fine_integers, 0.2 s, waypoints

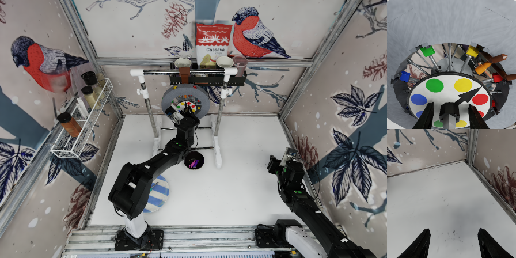R 316 -348 155, 89 -24 -39, -28 -96 -7, 58. L 498 106 312, 100 4 -1, 4 -70 71, 39. Camera -93 87 894, 63 -2 -77, -1 -100 1
31642,-34754,15510,25000,-4195,16741,5838,49828,10635,31237,17628,7803,17729,3896

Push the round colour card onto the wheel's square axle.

31645,-34755,15520,24988,-4197,16759,5960,50006,10534,31040,17689,7796,17652,3862
